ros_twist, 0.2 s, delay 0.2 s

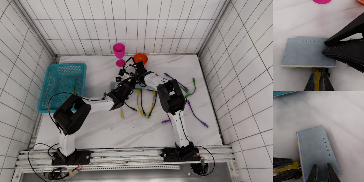R 459 25 38, 14 76 -63, 98 -21 -4, 15. L 403 43 39, 74 4 -67, 7 -100 2, 11. Camera -81 -39 915, 48 -2 -88, -3 -100 1

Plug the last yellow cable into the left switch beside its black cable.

right_twist: {linear: {x: -0.005, y: -0.006, z: -0.013}, angular: {x: -0.04, y: 0.05, z: -0.02}}
right_gripper: {position: 0.016}
left_twist: {linear: {x: 0.005, y: -0.005, z: 0.021}, angular: {x: -0.04, y: -0.02, z: 0.00}}
left_gripper: {position: 0.011}
